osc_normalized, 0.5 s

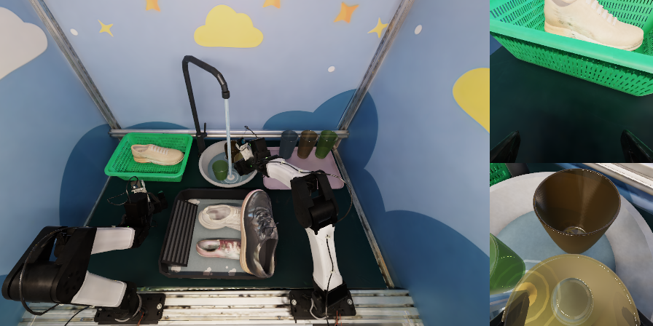R 535 -56 71, 57 44 -69, 60 -80 -1, 81. L 365 335 57, 84 26 -47, 30 -95 2, 96. Camera -59 -40 794, 63 -3 -77, -2 -100 2

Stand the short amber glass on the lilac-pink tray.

[-0.017, -0.009, 0.178, -0.003, -0.007, 0.002, -0.58, 0.000, 0.000, 0.000, 0.000, 0.000, 0.000, -1.00]
